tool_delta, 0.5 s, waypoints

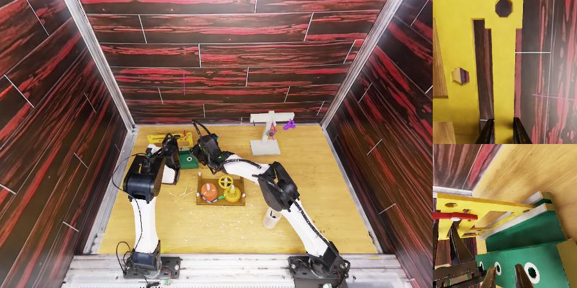R -120 788 599, -60 51 61, 55 82 -15, 20. L -237 754 664, -25 4 97, 0 -100 4, 16. Camera 885, -1 77 63, 100 1 0

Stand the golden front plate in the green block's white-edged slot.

R500500500500500500501 L500491500498501499484
